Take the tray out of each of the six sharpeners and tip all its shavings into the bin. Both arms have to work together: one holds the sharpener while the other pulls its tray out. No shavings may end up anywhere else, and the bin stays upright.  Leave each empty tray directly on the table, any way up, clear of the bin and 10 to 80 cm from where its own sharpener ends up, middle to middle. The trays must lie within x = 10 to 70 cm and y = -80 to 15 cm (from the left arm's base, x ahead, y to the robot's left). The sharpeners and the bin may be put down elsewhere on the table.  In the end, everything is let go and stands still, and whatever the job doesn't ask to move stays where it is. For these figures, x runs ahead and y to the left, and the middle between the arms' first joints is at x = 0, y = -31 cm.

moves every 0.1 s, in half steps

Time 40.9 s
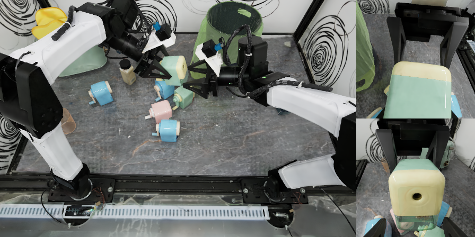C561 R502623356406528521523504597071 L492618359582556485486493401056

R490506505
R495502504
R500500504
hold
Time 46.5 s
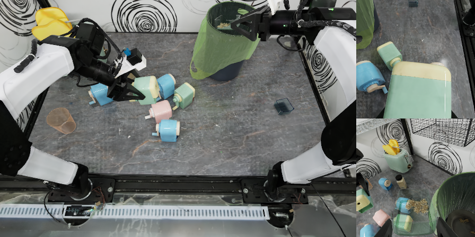C561 R537595384417533545554526580054 L469630348578563501510490401056

R540480576479524504500 L436526463506482506490
R540488576479524504500 L436528463506484506490
R542492574479524504500 L436528463505484508490
R543492575481524505500 L435532461505486508490
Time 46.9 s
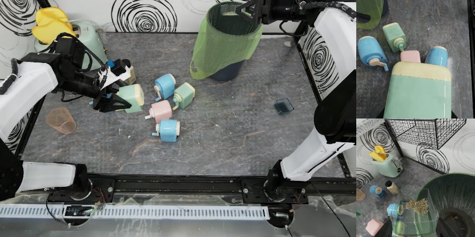C561 R542594397422536550561535571054 L458634343575565511522491403056

R539490566482522506500 L435534456502486508490
R535490554485520505500 L436536454502486508490
R524490531455530529500 L437536453502488508490
R515488514426542553500 L437538450502488508490
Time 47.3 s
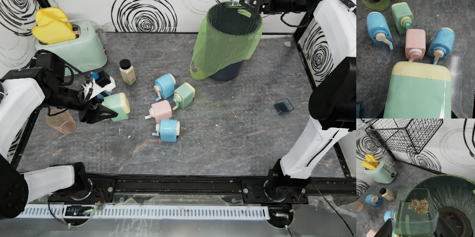C561 R546595405425538554566548557054 L446639338570568521535493406056

R511488502402554574500 L438538448500490507490
R509488501388560584500 L441538448500490507490
R509488501382562590500 L443538447498490508490
R507486500380564593500 L444540445499490509490
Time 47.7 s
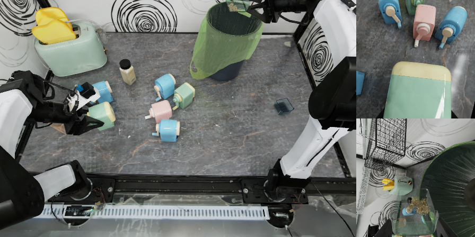C561 R546595405425538554547588503054 L433645332564571530547495412056

R509484501380564593500 L451546447499490509490
R509484501381564592500 L457552448499492506490
R509484501415548568500 L477538460
R509484501423544561500 L493542473498500503490
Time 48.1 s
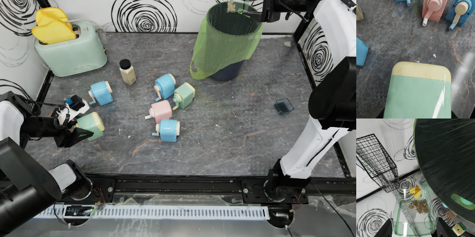C561 R546595405426538555504585447054 L424651327557574535555497416056

R508484502428540557500 L505544480499500502490
R508484502432538555500 L508552484499496502490
R508484502449530542500 L503538490
R508484502468520525500 L499528497
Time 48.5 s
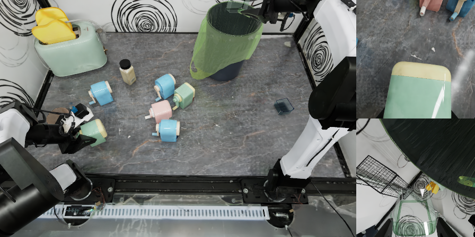C561 R546595405426538556477564426054 L425658325556575535555497417056

R508482502485512514500 L500524500502496501490
R508482502494506506500 L504526498
R508484502 L508526495
R508484502536486475500 L508522495
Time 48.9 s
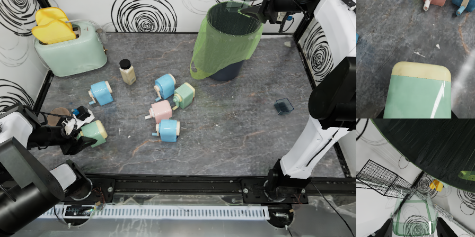C561 R546594405426537556471557423054 L424661325554576537557500417056

R508486502569468448500 L508522495
R508488502598452426500 L509522494
R508488502616444413500 L509522494
R508490502622440408500 L509516494
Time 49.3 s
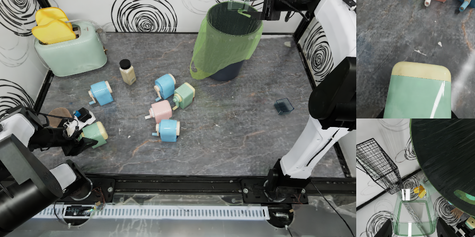C561 R546594405426537555500583445054 L424663326554576537557500418056

R506490501626438404500 L509512494
R506490501627436402500 L510508492
R506490501629436403500 L511508490496500495490
R506490501596454427500 L511506490496500495490
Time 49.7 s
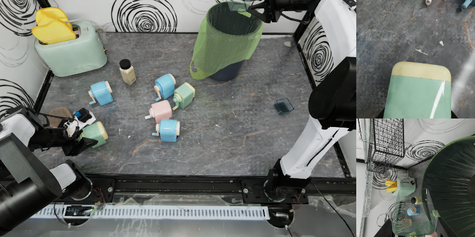C561 R546594405425538555548588504054 L424664326553576537557501418056

R506490501563470454500 L511506490496500495490
R506490501534484474500 L510504492496500495490
R506490501521492485500 L510504492496500495490
R506490501514496492500 L509504494
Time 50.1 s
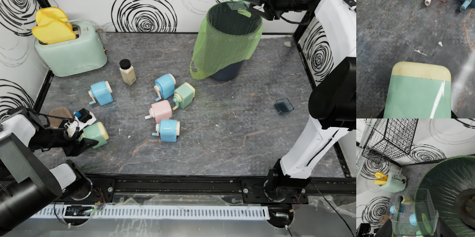C561 R546594405426539554560574530054 L424664326554575537557499418056

R506490501510498495500 L507504492
R506492501507498497500 L504504493
R503492502 L503504495
R502492501 L500502496
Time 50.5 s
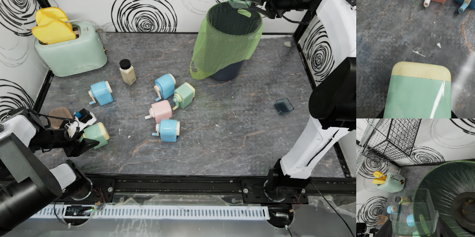C561 R547593406426538555562571534054 L425664325555575537557499418056

L500502496
R498504499 L499502497
R498506499 L499502497
R498504499 L499502497
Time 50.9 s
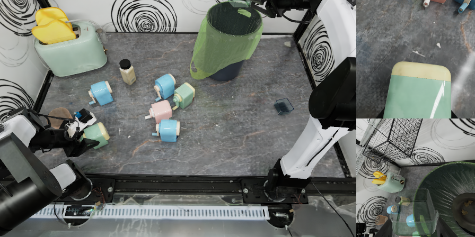C561 R547593406426538555562571534054 L425665325555575537557498418056

R498504499
hold
hold
hold
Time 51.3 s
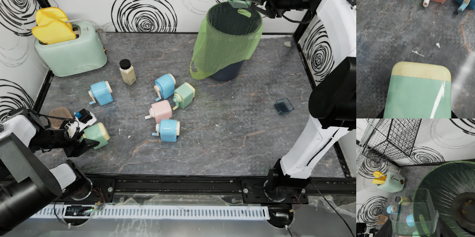C561 R547593406426538555562571533054 L425665325556575537557498418056

R503502483504500498500 L498502499499500502523
R508506467506498494500 L498502499499500502523
R515512441511496490500 L497500501502500501517
R520498421521494485500 L499494506
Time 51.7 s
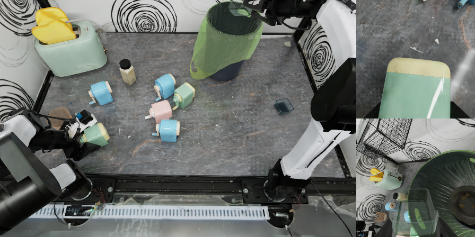C561 R549599401427541554563571531054 L425666324554576534557496418077

R519486406528490482500 L500466507
R518480405533488480500 L503438507
R515488418530488481500 L503410511505500499500
R511502427525490482500 L504396516507500500500
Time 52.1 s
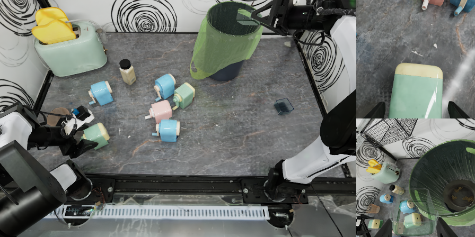C561 R553597389428541556567562541054 L424658325553577536557499418077

R511508436521490485500 L511396513
R511516432519490484500 L531412521499498495516
R511520427520488482500 L545424537497496493516
R508516437519490484500 L543444538496494495508
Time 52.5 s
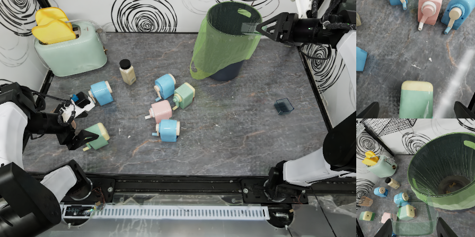C561 R556600381429542557570555546054 L429647327555577534554499416091

R506524436520488482500 L537458551499486497500
R508536432524488480500 L537466567502484501500
R509554431525488478500 L543468580505484503500
R508558432526486476500 L544464590509482505500
